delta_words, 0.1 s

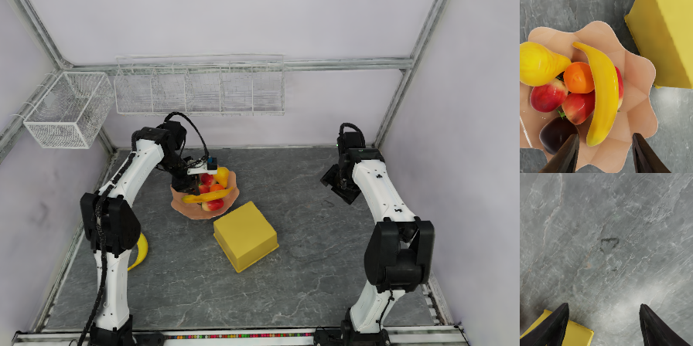R 238 727 520, 0 95 31, 75 21 -63, 66. L -214 744 554, 34 94 6, 12 2 -99, 49. Camera 892, 0 77 63, 100 1 0

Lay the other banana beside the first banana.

R right 0 tipaway 0 close 1 L right 5 down 12 tipnear 1 cw 1 open 1
